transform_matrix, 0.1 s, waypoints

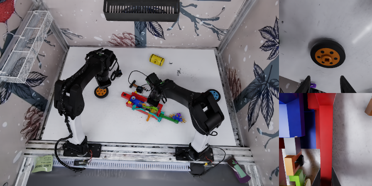R 288 -68 33, 10 23 -97, 92 -40 0, 12. L 361 225 98, 3 24 -97, -87 -48 -14, 46. Camera -100 -22 908, 45 3 -89, 4 -100 -1
right matrix: 0.390 0.915 0.103 0.288 0.885 -0.403 0.232 -0.068 0.254 0.000 -0.967 0.033; gripper: 0.012
left matrix: 0.497 -0.868 0.025 0.361 -0.846 -0.477 0.239 0.225 -0.195 -0.140 -0.971 0.098; gripper: 0.046

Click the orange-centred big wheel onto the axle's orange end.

right matrix: 0.395 0.913 0.104 0.288 0.883 -0.409 0.232 -0.068 0.254 0.000 -0.967 0.033; gripper: 0.000
left matrix: 0.474 -0.878 -0.069 0.359 -0.847 -0.476 0.238 0.233 -0.242 -0.054 -0.969 0.082
